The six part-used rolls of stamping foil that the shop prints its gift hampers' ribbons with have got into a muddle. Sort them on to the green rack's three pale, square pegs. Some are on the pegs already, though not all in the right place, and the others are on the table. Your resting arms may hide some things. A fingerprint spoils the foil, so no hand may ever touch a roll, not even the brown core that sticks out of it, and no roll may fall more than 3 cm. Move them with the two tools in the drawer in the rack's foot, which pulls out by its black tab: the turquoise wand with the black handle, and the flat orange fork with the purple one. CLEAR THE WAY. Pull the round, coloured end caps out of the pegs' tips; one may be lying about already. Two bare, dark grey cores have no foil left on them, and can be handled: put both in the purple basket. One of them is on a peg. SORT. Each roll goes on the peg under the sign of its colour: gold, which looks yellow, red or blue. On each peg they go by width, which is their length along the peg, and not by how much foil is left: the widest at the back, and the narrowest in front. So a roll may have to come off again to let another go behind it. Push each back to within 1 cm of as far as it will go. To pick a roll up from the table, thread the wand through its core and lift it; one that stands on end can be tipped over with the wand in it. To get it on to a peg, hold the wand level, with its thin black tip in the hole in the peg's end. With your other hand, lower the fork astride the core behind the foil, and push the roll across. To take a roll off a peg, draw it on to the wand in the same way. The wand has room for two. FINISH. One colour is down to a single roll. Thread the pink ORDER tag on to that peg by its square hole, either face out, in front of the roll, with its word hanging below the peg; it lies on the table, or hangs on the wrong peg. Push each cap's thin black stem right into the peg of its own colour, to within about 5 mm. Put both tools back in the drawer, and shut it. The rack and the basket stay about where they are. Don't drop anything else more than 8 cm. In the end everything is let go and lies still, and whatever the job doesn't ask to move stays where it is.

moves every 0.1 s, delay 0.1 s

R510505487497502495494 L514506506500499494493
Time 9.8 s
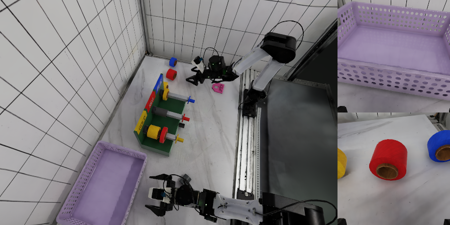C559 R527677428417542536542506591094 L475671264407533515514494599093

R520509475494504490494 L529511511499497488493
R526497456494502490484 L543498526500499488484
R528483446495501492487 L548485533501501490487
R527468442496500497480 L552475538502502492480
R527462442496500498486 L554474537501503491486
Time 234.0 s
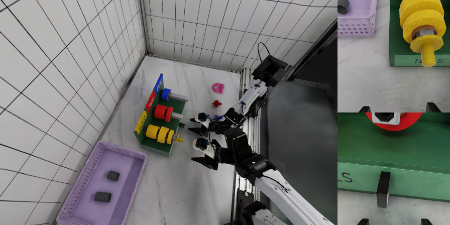C559 R525683349411538524523492597056 L522659300423559525531500595049

R557514570501496455516
R559510565499495455510
R563516560498495454514
R568520555497495453509
R570517550494495454514
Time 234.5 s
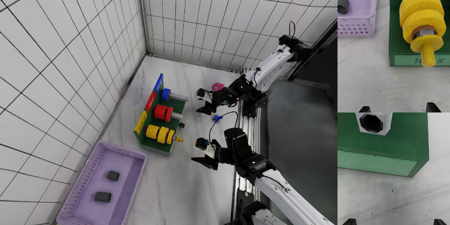C559 R539678377435573522521490597079 L522659300423559525531500595049

R571511548492496455509
R572508547489498456509
R574508545486500456505
R572505543483502460500
R570501541481504464500
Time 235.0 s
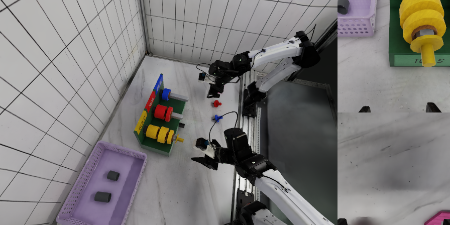C559 R559678403475596515528492596093 L522659300423559525531500595049

R558499534483504472500
R547498527484503479500
R535508513487500485500
R526517503489499489500
R521521493491497491500
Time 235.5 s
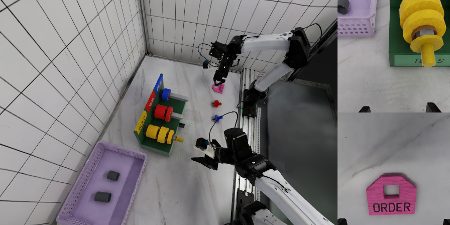C559 R572679419496600504538498593093 L522659300423559525531500595049

R518522487492497492500
R514516487494498494500
R509508490496499496500
R508503491497499497500
R509503491496500496500
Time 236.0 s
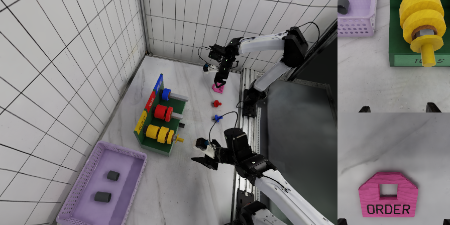C559 R574683418499600502535499594093 L522659300423559525531500595049

R510503491496500496500
R511503491496500496500
R511503491496500496500
R511503491496500496500
R510503491496500496500
R509503492496500497500
R506501494497500498500
R504501496
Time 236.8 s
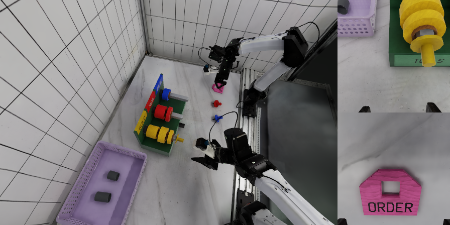C559 R576684417502600499535501594093 L522659300423559525531500595049

R501500498
hold
hold
hold
R497506499501500501500
R495513497502500502500
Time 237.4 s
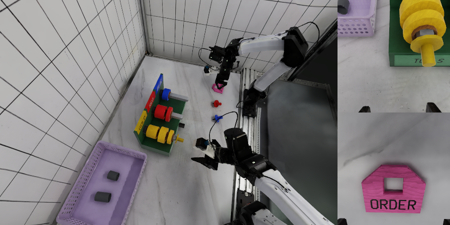C559 R576684416502600498535501594093 L522659300423559525531500595049

R495518498
R494519500502501502500
R492518504503502503500
R492518505502502502500
R495518503
